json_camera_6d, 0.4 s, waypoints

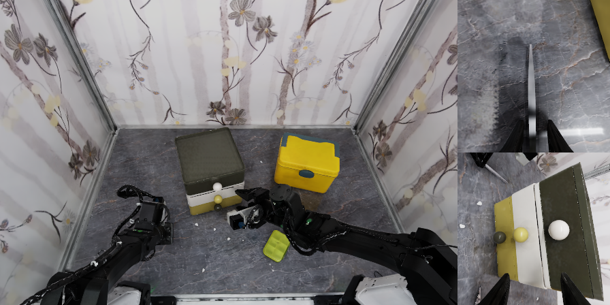R 36 149 805, -72 -16 68, -5 -96 -29, 52. L -224 272 898, 4 19 98, 100 -4 -3, 22. Camera 886, 1 -63 -78
{"right": {"position": [0.036, 0.149, 0.805], "rotation": [-0.693, 0.240, -0.679, -0.051, -0.957, -0.286], "gripper": 0.052}, "left": {"position": [-0.224, 0.272, 0.898], "rotation": [-0.030, -0.981, 0.192, 0.999, -0.036, -0.030], "gripper": 0.022}}

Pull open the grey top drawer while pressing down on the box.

{"right": {"position": [0.009, 0.125, 0.792], "rotation": [-0.533, 0.758, -0.377, -0.220, -0.554, -0.803], "gripper": 0.051}, "left": {"position": [-0.220, 0.246, 0.852], "rotation": [0.005, -0.948, 0.319, 1.000, -0.001, -0.019], "gripper": 0.022}}
